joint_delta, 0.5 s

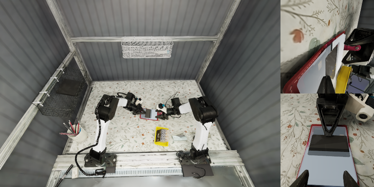R joints 10 115 47 9 -57 -54, 333 -99 24, 12 88 -47, 99 -14 0, 52. L joints -23 131 78 -18 59 -23, 351 4 18, -18 -85 -49, -8 -48 87, 3. Camera -148 42 876, 64 -1 -77, -2 -100 -1

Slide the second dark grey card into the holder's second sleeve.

R499506498486524496500 L487488510468465498499
